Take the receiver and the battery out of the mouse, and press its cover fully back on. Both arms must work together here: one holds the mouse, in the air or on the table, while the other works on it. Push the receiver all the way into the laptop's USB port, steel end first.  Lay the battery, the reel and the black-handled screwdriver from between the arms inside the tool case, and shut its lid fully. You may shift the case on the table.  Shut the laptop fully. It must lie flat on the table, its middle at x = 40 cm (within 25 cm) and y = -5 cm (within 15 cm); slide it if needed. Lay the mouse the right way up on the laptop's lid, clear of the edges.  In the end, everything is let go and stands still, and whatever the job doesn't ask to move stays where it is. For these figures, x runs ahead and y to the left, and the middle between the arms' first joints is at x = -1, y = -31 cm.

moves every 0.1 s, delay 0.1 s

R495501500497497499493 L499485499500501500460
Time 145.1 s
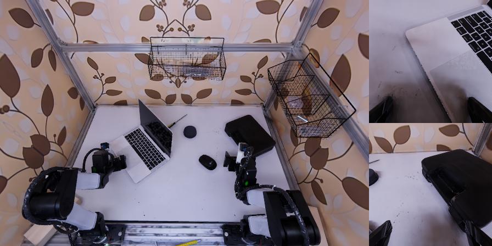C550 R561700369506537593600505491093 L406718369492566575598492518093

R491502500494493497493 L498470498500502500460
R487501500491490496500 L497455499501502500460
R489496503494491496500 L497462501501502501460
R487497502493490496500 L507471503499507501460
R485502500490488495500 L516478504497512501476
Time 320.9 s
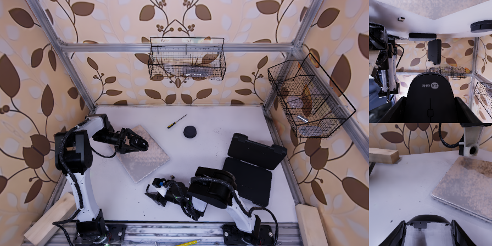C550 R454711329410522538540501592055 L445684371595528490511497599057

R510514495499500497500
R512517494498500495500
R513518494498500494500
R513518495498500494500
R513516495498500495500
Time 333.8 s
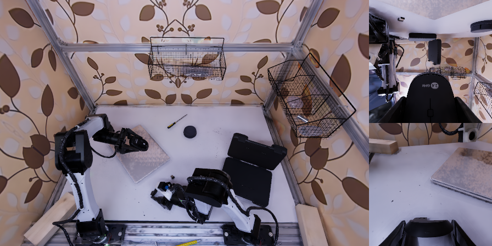C550 R460717327411526539540502591054 L445684371595528490511497599057

R498496500
R498496500
R498496500
R498496500
R498496500
R498496500
R498496500500500501514
R499496500500500501511
R499496500500499501506
R499497499
R499497499
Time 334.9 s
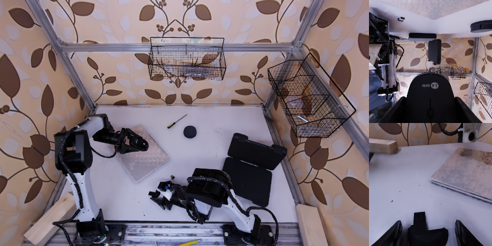C550 R460717327412526539541501591066 L445684371595528490511497599057

R499497500
R499497500
R499497500
R499488500
R499479500
R498473500499500498466
R496466502498500497466
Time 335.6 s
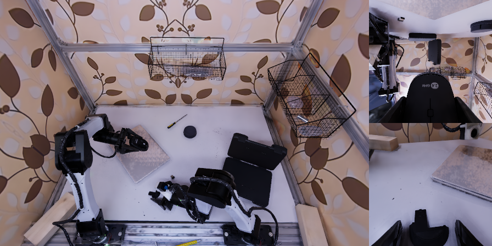C550 R461716326412530538540500592058 L445684371595528490511497599057

R495474502496500491482
R495487502493500484500
R495498502491500479500
R497504501490500475500
R499507500490501474500
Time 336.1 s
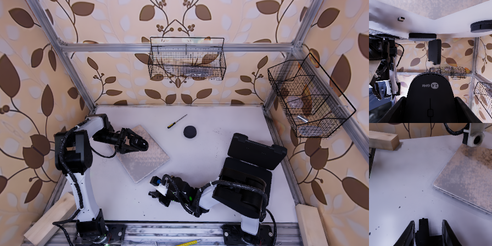C550 R459708326418545534538499592032 L445684371595528490511497599057

R501507499490501473500
R502505499490501474500
R503502501491501474500
R503500502491501475500
R503502502491501474500
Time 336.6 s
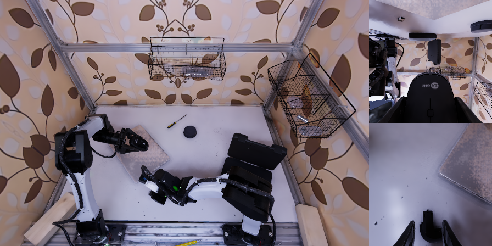C550 R457709325436573525535499594032 L445684371595528490511497599057

R504508500491501472500
R506512499491501471500
R507510499491501471500
R508508500491502472500
R508507500491502472500
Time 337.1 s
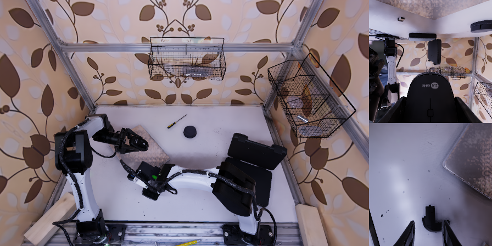C550 R455709325463592514533499594032 L445684371595528490511497599057

R508506499491501472500
R509506499491501471500
R510506498492501471500
R512506497492501470500
R514505497491500469500
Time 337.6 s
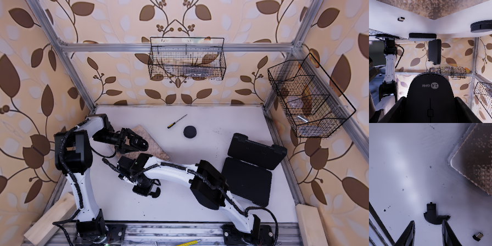C550 R452709325493600503532500595032 L445684371595528490511497599057

R517509497493501476500
R522513496495501481500
R527513494497501485500
R514512500499501491500
R506515503500501494500
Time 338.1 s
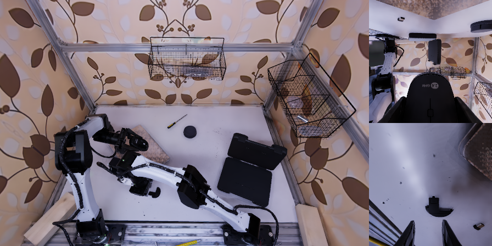C550 R455711323514599495531500595032 L445684371595528490511497599057

R503517504501501496500
R501517504501501497500
R500513505
R498511505
R498510505
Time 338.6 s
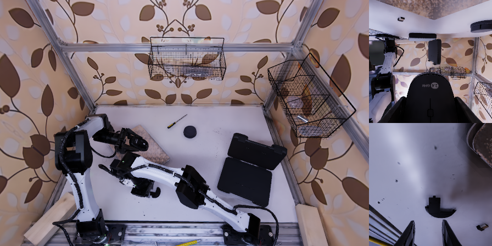C550 R457714323518598494531500595032 L445684371595528490511497599057

R498510505
R498510505
R498510505
R498510505
R498507504
R498503503
R499500502
R499499502
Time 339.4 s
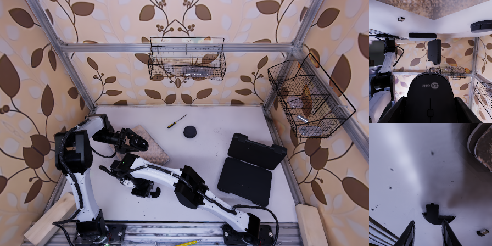C550 R456716324519598495530499595032 L445684371595528490511497599057

R499499502
R500499501
hold
R499498500
R499498500
R499498500
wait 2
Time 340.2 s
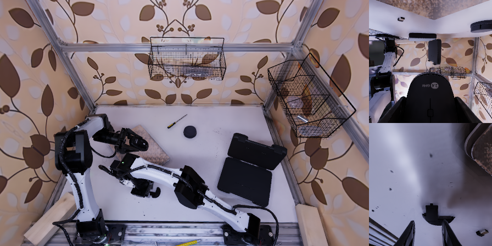C550 R456716324518598495531499595032 L445684371595528490511497599057

hold
R500503501
R499506502
R499510503500499499500
R498512503
R498510503500498500500
R498507503
R498506503
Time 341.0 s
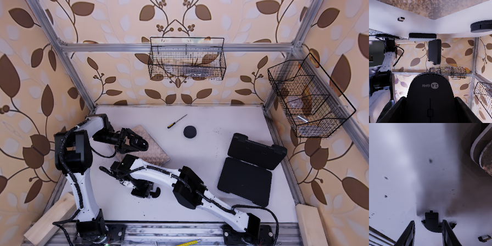C550 R455719324520598495531499595032 L445684371595528490511497599057

R499506502
R501507502
R502508501
R502508501
R501505501
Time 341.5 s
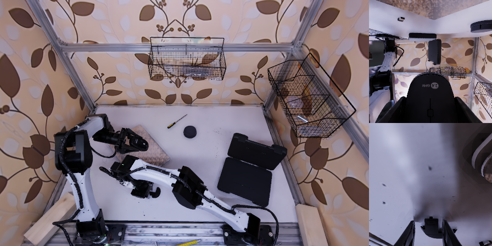C550 R455721324519598495531499595032 L445684371595528490511497599057

R500502502
R500501502
R500501502
R500501502
R500501502
R500501502
R500501502
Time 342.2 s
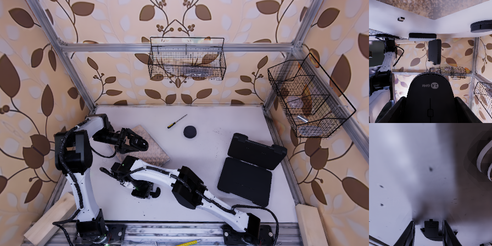C550 R455722324519598495530499595032 L445684371595528490511497599057

R500501502
hold
hold
hold
hold
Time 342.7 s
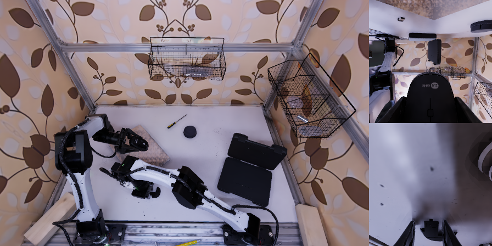C550 R455722324519598495529499596032 L445684371595528490511497599057

R500501501500500500495
R500501501500500500495
R500501500500500500492
R500501499500500500492
R499501498499500500492
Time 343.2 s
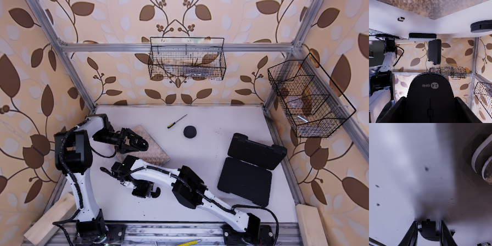C550 R455722325519598497529498596023 L445684371595528490511497599057

R499501497499500500492
R499501496499500500492
R499500496499500500492
R499500496499500500495
R499501497499500500495
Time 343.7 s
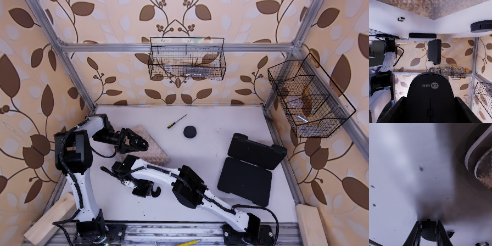C550 R456722326519598497530497595017 L445684371595528490511497599057

R499501498499500500506
R500501498
hold
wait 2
R500494499
R500488499
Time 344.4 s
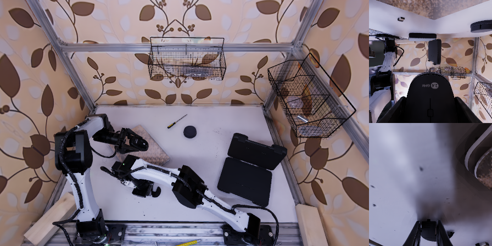C550 R456722326519598497530497595017 L445684371595528490511497599057

R504479498500501501500
R511471497501501501500
R525465493503503503500
R532456492506505508500
R521456497507504511500
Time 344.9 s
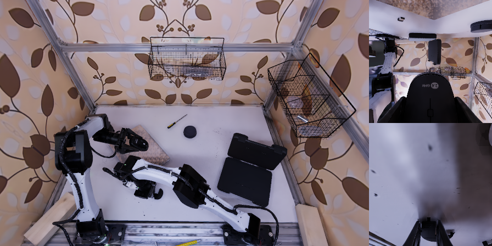C550 R461721322522597493531500595017 L445684371595528490511497599057

R512454501509505516500
R512460501510506517500
R516471499507506511500
R517467499508506512500 L515500495499504500490
R516464500509507514500 L529501490499508500490
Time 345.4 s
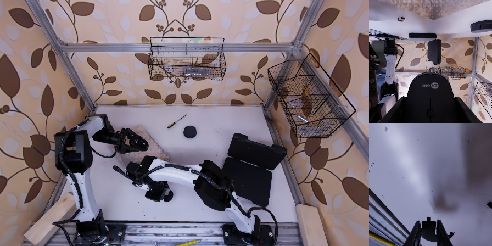C550 R471710318510599497535499594017 L445684371595528490511497599057

R519469500507506511500 L529501490499508500490
R520465500508507512500 L534501488500509500490
R521465500508508514500 L534502488501509500490
R521471500507507511500 L527502492503507500490
R522467500508507511500 L531503491505508500490
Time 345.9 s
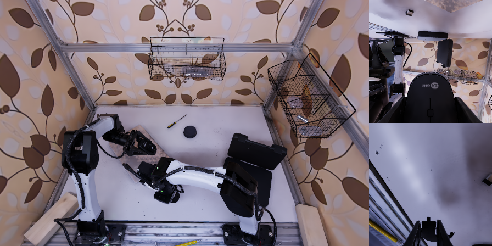C550 R480703315499600501540499592017 L456684365593528477524503597057

R523466500508508513500 L534503489506509499490
R522472500507507510500 L528503494508507498490
R523468503509508511500 L531503493510508498490
R522466506510509513500 L533503492511508497490
R521473506509509510500 L528503496512506496490
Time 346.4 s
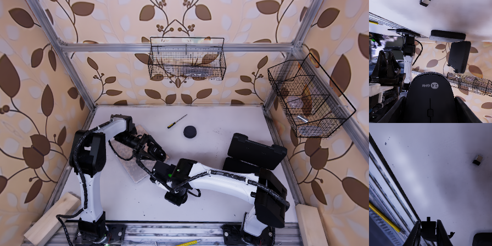C550 R488694312487599506546501589017 L468684357589528463536510593057

R520469511511510512500 L532503493514508495490
R517468515512510513500 L534502492515508494490
R515475515511509510500 L528502497515506494490
R515471517512510511500 L531501493515508493490
R515470518513511512500 L534501491514508492490
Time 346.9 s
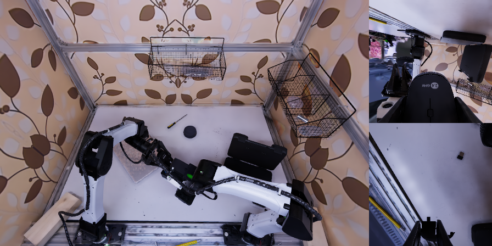C550 R495686314475596514553501585017 L478685349583529452547512588057

R514474516512510510500 L529501495514507492490
R516470517513510512500 L532501491514508491490
R516469518514511513500 L533501488514508491490
R515474516512510511500 L528501493514506491490
R511475518512510511500 L529501490513507490490
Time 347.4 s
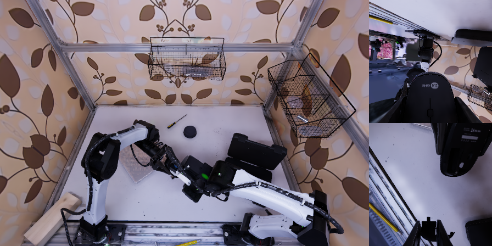C550 R500679317466591525559500580017 L487686340576529442557512581057

R506479520511510511500 L528499491513507489490
R506483521511510510500 L528499490513506489490
R505484517510508509500 L523499497513504489490
R499488517509506507500 L517499504513502489490
R495492518508505506500 L513498511513500489490
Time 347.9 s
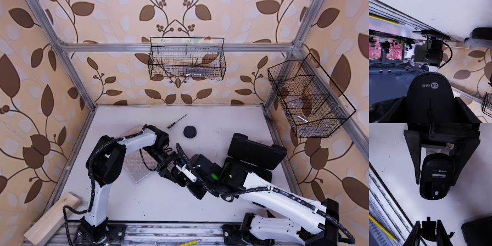C550 R502676321461586533564500577017 L494687331570529435564513575057

R494495518507505505500 L511497513513499489490
R495495516507505504500 L511497513513499489490
R496494515506504504500 L511497513513499489490
R496493514506504504500 L510498512512500489490
R496494514506504504500 L509500510511500490490
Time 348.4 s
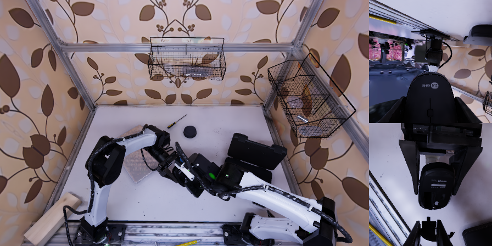C550 R500678323460585535566500575017 L495686332571529436564510576057

R495496513506503503500 L508502509509500492490
R496496513506503503500 L507503508509500493490
R497494513506503503500 L505502507507500495490
R499492511506503504500 L503502505505500496490
R500490510506503504500 L502501503503500498490
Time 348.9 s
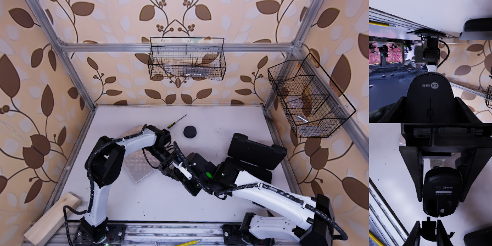C550 R498680325460585535566501575017 L496686334573528438564501576057

R500490509506503503500 L502500502
R500489508506502503500 L501500500
R501489508506502503500
R501490507505502502500
R502491506504502502500
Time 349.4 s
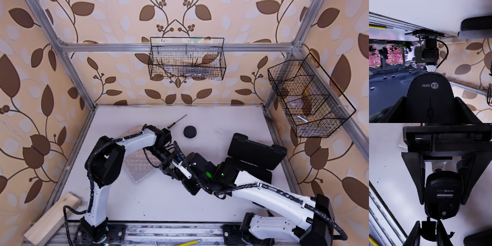C550 R497679326459583537567500574017 L497686335574529439564498577057

R502493504503502501500
R501495502
R500497501
hold
R499499499
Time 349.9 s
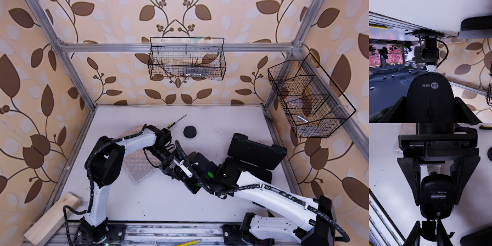C550 R498678328459582541568498573017 L497686335574529439564498577057

R499499499
R499499499
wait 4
R498501502500499501500
R497503504
R496505504500498502500
R496507504
R496511503
R496514501
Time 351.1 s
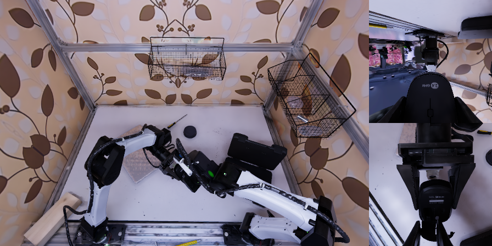C550 R497677329457580542568499573017 L497686335574529439564498577057

R496516501
R497515500498499499500
R499514500498499498500
R500512499498499498500
R500511499498499498500
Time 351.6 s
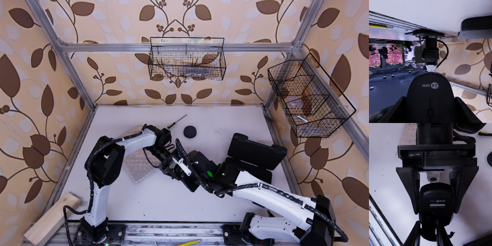C550 R496678330456579542568499573017 L497686335574529439564498577057

R500511499497499498500
R500512498497499498500
R501511498498499498500
R501507498
R500502499
hold
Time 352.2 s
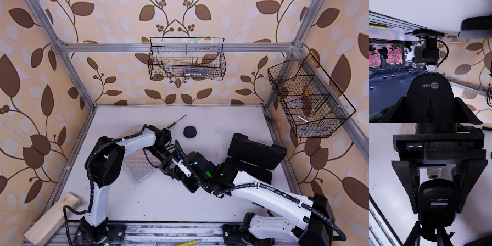C550 R496681330457581540568499574017 L497686335574529439564498577057

hold
R500501501
R500502502
R500502501
R501502501
R501502500
hold
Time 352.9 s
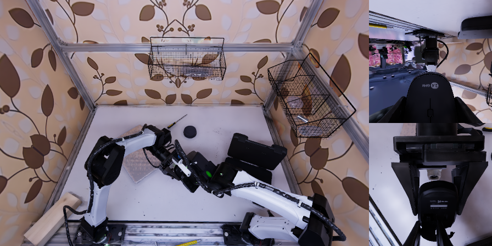C550 R496681330456581540567499574017 L497686335574529439564498577057

R501502500
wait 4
R499502500
R498503501
R498504502
R497505503
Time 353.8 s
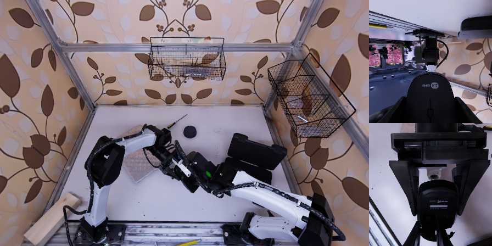C550 R496682330457581540567499574017 L497686335574529439564498577057

R497504503
R497505503
R497505503
R497506503
R497506504500500501500
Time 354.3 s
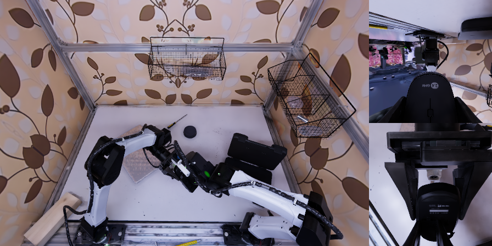C550 R495684331457581540567500574017 L497687335573530439564499576057

R497506504
R497506504502500503500 L501498500
R497506504503501503500 L501497500
R497505504504501504500 L502496500
R497504504505501505500 L503493499498500497490
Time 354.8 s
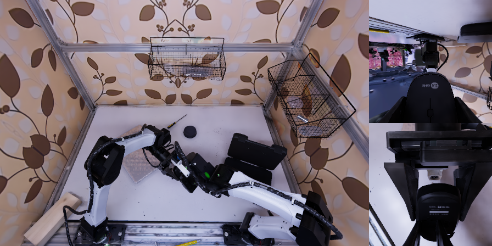C550 R494685331454579540567501574017 L496688335573532439565498576057

R498503504504501504500 L503493499498500497490
R498502503503501502500 L503493499498500497490
R498502503 L504493499497500497490
R498502503 L504493499497500497490
R498502503 L503493499497499497490
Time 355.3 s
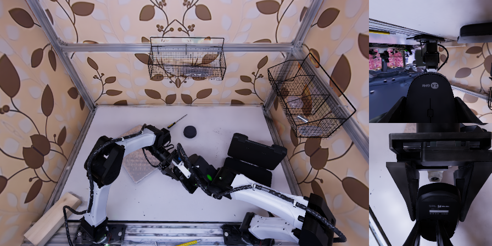C550 R494686331451576542566501575017 L496688335572533439565498576057

R499503503 L503493499497499497490
R499503503 L503494499497499497490
R499503503 L503494499497499497490
R499503503 L503494499497499497490
R498503503 L503494499497499498490
R498503503 L503495499498499498490
R498503503 L503495499498499498490
R498503503 L503495499498499498490
R498504503 L503495499498500498490
R498503503 L503495499498500498490
R498504503 L503494499498499498490
R498504503 L503495499498499498490
R498504503 L503495499498499498490
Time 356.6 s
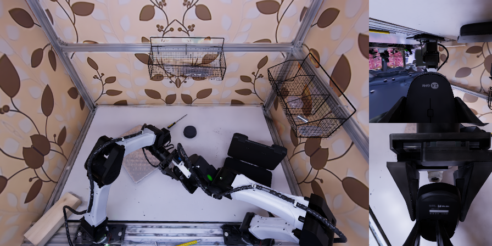C550 R494685332451576543567501575017 L496688335573532439565498576057

R498504503501501500514 L503495499498500498490
R498504503 L503495499498500497490
R498504502 L503495499498500497490
R496504501500500500492 L503495500499500497490
R496504500500500500495 L503495500499499497490
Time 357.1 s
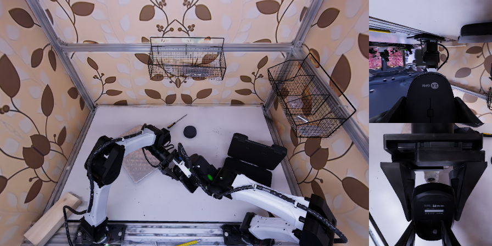C550 R495685332452576544568500574029 L496688335572532439565499576057

R496504501500500500495 L503495500499499497490
R497505502 L503495500499500497490
R497505502 L503495499499500497490
R497505502 L503495499
R497505502 L503495499
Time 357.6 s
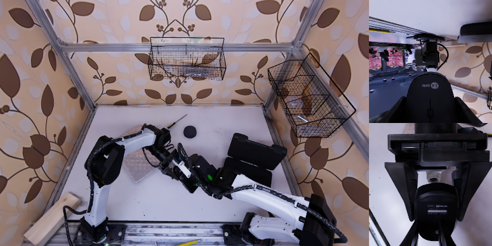C550 R494685332451576544567501574022 L496688335573532439565498576057

R497505502 L503496499
R497505502 L502495499
R497505502 L503495499
R497505502 L502495499
R497505502 L503496499
R497505502 L503496499
R497505502 L502495499
R497505502 L503495499
R497505502 L503495499
R497505502 L503495499
R497505502 L502496499
R497505502 L503495499
R497505502 L503495499
R497505502 L503496499
R500499499 L502496499
R504493496 L502495499
R508489493 L502496499
R511487491499501498500 L502497500
R514495491496501495495 L499501502
R516505490493501492495 L496506503503500502490
R513513492493501492492 L494510504504500504490
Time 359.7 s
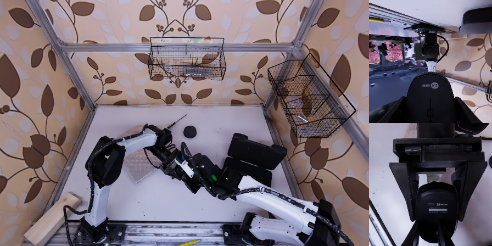C550 R496681330450575544567501574019 L498684334575524438564498577057

R511518493493501492492 L494512504504500505490
R508518496494501493493 L494512503504500505490
R505519498495501493500 L495512503504500505490
R504519499496501494500 L496510502503500504490
R503518500497501495500 L496507502502500503490
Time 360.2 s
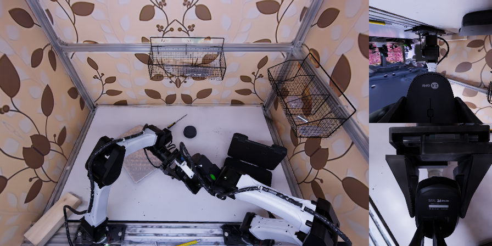C550 R497683330453578541567501575008 L498685334574527438565498576057

R503516500497501496500 L497504501
R503516500497501496500 L498502501
R503517501497501496500
R503516500498501496500
R504514500498501496500 L501497499
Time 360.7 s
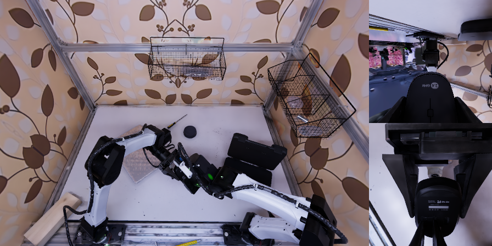C550 R496686331453579540567502575008 L496687335573531439565498576057

R505513499498501496500 L502496499
R506512498497501495500 L502496499
R506512498497501495500 L502496499
R506512498497501495500 L502496499
R506512498498501496500 L502496499
R506511498498501496500 L502495499498500498490
